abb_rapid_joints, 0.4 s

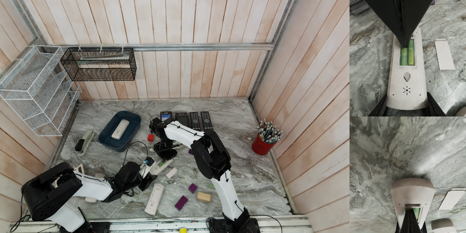R joints 39 126 99 -63 -12 87, 299 -13 33, -15 16 -98, -74 -67 0, 0. L joints -47 92 21 33 -1 -1, 240 45 13, 53 -57 -63, -73 -68 0, 48. Camera -138 -68 891, 64 -1 -77, -2 -100 -1
T_ROB_R: MoveAbsJ [39.5,125.6,98.6,-63.5,-11.8,87.2], vmax, fine, tool0;
T_ROB_R: g_MoveTo 0.0;
T_ROB_L: MoveAbsJ [-47.3,92.2,20.9,32.6,-0.9,-0.9], vmax, fine, tool0;
T_ROB_L: g_MoveTo 48.4;

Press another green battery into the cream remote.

T_ROB_R: MoveAbsJ [39.5,123.3,100.6,-67.3,-11.5,86.7], vmax, fine, tool0;
T_ROB_L: g_MoveTo 41.5;
